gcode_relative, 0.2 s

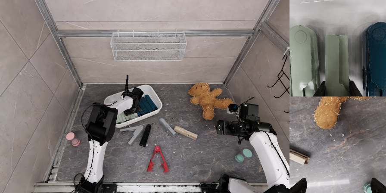R 265 -352 167, 48 -4 -88, -8 -100 0, 91. L 463 168 34, 35 18 -92, 40 -92 -3, 29. Camera -111 65 879, 64 0 -77, 0 -100 -1

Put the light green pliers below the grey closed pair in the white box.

T1 G91 G1 X0.0 Y0.0 Z0.0 A0.0 B0.0 C0.0 S91.3
T2 G91 G1 X2.0 Y-1.0 Z-1.1 A-0.4 B-0.9 C0.2 S13.7
